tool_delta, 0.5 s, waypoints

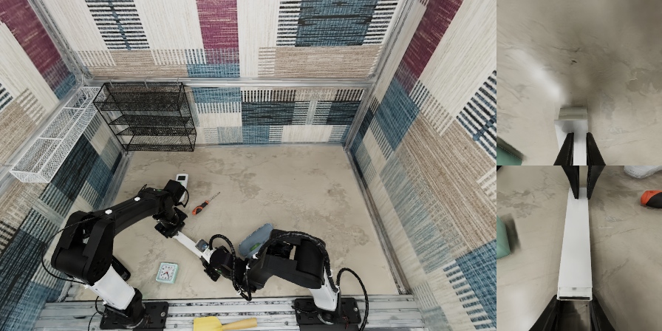R -167 877 290, -70 54 47, 56 0 83, 28. L -282 854 377, 2 100 0, 58 -1 82, 13. Camera 890, -1 77 64, 100 1 0

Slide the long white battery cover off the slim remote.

R499502501499501501483 L500503488504500500499
